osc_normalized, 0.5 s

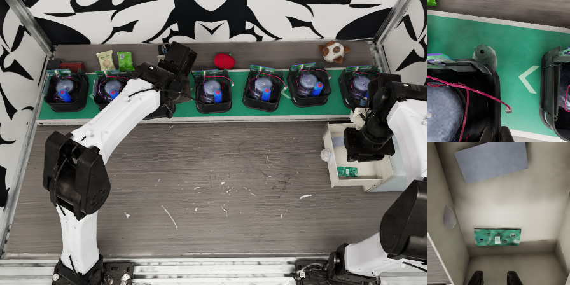R 269 -360 131, -9 0 -100, -7 -100 1, 17. L 473 111 131, 49 11 -86, 15 -99 -4, 3. Camera -17 -20 881, 41 2 -91, -1 -100 -2

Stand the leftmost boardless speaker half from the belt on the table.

[-0.003, -0.001, 0.001, 0.000, -0.003, -0.003, 0.60, -0.344, -0.032, 0.047, -0.006, -0.007, -0.258, 1.00]
